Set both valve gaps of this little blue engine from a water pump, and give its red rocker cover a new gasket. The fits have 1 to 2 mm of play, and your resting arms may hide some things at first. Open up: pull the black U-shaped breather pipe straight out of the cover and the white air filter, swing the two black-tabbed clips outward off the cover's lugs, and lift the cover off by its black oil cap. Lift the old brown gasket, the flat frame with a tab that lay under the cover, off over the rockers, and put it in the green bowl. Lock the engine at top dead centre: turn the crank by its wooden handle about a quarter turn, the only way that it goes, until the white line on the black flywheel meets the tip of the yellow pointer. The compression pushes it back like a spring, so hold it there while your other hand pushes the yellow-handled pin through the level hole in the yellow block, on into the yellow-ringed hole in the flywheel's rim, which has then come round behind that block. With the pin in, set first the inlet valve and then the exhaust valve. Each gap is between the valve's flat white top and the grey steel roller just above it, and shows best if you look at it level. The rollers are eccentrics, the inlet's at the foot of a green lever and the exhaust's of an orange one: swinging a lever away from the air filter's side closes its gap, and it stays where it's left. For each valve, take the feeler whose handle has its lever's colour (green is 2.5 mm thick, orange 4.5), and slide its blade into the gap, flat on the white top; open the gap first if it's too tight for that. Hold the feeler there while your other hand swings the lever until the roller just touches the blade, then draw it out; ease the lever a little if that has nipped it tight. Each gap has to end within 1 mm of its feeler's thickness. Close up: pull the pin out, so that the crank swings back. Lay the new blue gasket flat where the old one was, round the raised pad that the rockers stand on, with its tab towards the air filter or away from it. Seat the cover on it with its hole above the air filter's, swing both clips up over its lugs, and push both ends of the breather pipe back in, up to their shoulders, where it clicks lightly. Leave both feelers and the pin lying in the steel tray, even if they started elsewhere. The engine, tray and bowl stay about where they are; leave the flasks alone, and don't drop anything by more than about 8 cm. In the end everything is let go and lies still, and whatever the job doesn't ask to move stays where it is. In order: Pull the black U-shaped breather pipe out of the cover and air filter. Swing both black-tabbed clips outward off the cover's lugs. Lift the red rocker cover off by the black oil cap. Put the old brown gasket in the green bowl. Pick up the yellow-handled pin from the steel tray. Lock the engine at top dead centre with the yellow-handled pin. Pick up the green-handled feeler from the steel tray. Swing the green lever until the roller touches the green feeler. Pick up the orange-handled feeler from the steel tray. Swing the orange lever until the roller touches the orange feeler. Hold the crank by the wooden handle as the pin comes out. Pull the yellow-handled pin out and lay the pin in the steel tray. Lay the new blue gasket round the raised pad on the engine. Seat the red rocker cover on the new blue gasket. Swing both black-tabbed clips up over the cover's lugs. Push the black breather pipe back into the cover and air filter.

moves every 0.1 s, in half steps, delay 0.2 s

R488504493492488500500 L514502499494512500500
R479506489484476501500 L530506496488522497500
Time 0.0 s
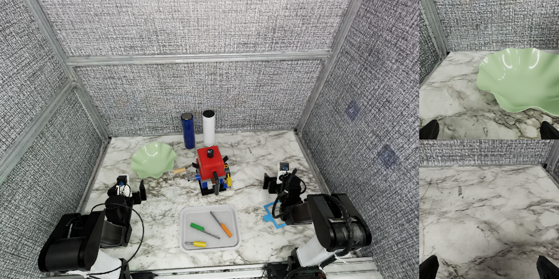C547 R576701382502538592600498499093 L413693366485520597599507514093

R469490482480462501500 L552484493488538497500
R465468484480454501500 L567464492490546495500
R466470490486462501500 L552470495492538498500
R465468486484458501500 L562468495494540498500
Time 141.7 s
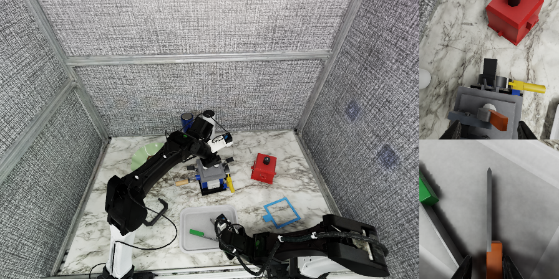C547 R514718318462580547577500563029 L507670382549580535540515409052

R512508499
R506504500
R504502500
hold
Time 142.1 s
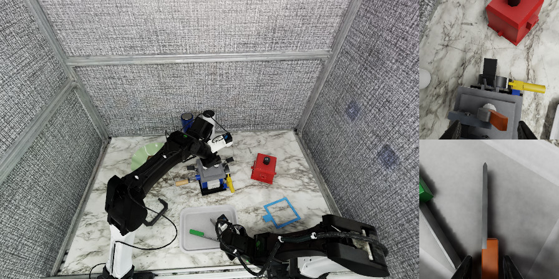C547 R516719318463580547578499563029 L507670382549580535540515409052

hold
hold
hold
hold
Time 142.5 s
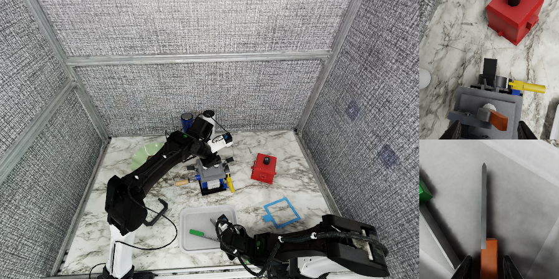C547 R516719319463580548578499563029 L507670382549580535540515409052

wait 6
R500502498500500498471
R500502498500500498471
R498500498500500500487
R500500500500500500487
R500500500500500500487
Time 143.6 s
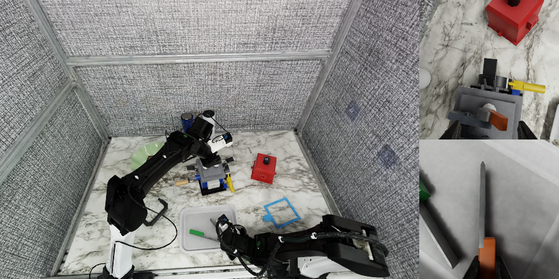C547 R516719319463580548578498563014 L507670382549580535540515409052

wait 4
R518470507505502490490
R535440512509504478490
R532422530522502471490
R519414549534500468490
R519430557538498460490
R523440561540498456490
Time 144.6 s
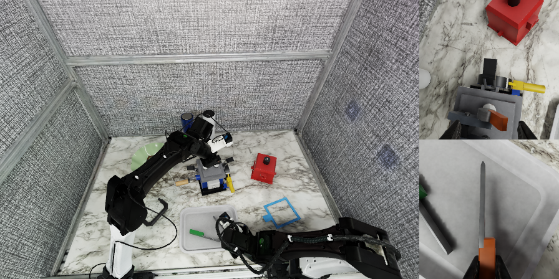C547 R519711321471580552577487562014 L507670382549580535540515409052

R521442563543498454490
R519440563545498454490
R515434563544496456490
R512432565546498459490
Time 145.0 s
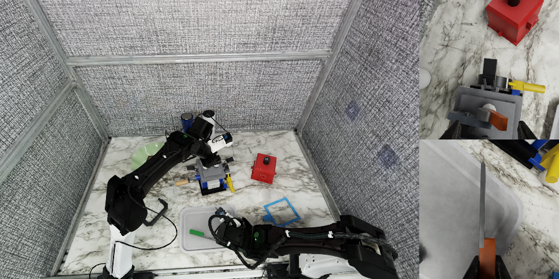C547 R523704328487575565570460560014 L507670382549580535540515409052

R508428567548498461490
R504426566548498463490
R504430564546498465490
R505432560546500465490
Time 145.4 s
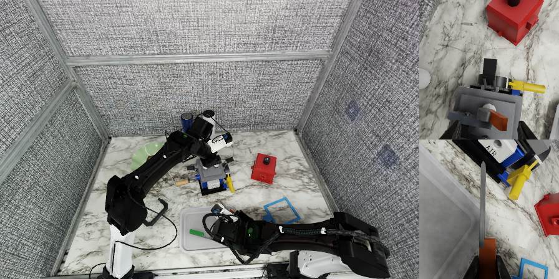C547 R525698336500563577556436552014 L507670382549580535540515409052

R501430560546500466490
R497424562548498467490
R496420564548500469490
R501422562548500469490
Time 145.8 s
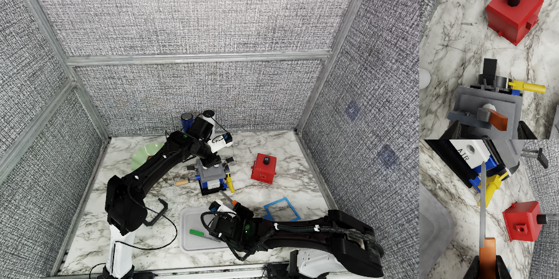C547 R527692343509548587540418541014 L507670382549580535540515409052

R509432557546500466490
R513438555544500464490
R509434555546498466490
R503424556548496469490
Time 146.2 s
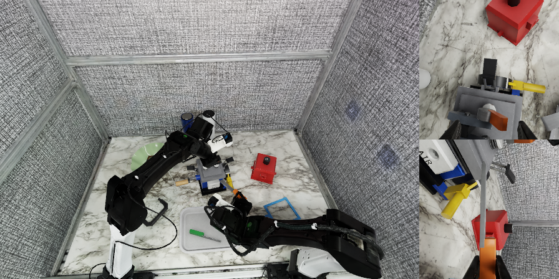C547 R530686351513530595521406527014 L507670382549580535540515409052

R501434548545498476490
R502440538545500484490
R506446530542502492490
R507448518536502502490
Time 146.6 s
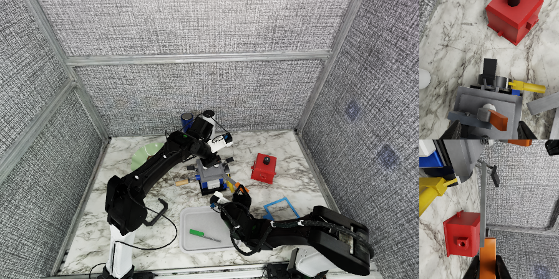C547 R531684358514513598501401513014 L507670382549580535540515409052

R505450512528502508490
R500456506521500513490
R498470504513500513490
R500488502508500508490
